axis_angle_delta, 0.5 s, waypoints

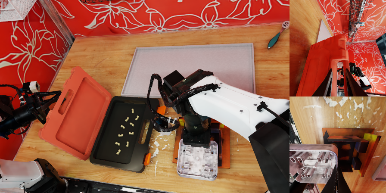R 182 -129 83, -1 3 -100, 100 1 -1, 2. L 249 309 189, 70 -70 -15, 1 -20 98, 32. Camera -92 -191 705, 53 32 -79, 19 -95 -26

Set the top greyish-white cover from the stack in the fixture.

right position: 0.1 -0.4 -1.6; rotation: -0.23 -0.97 0.03 0.6; gripper: 0.0
left position: 0.1 -0.1 0.6; rotation: -0.49 -0.77 -0.40 1.1; gripper: 3.2
